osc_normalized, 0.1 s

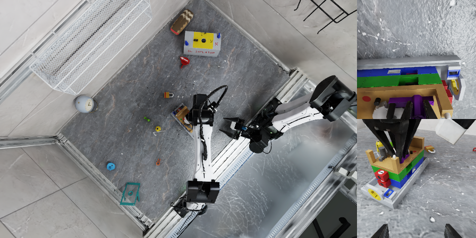R 145 -90 72, 87 37 -32, 39 -92 0, 60. L 264 -4 89, 0 0 -100, -99 10 0, 13. Camera 289 91 928, 5 -5 -100, -73 -68 0

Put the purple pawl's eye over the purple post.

[0.000, 0.000, 0.000, 0.000, 0.000, 0.000, -0.24, 0.000, 0.000, -0.007, 0.001, -0.001, 0.010, 0.42]
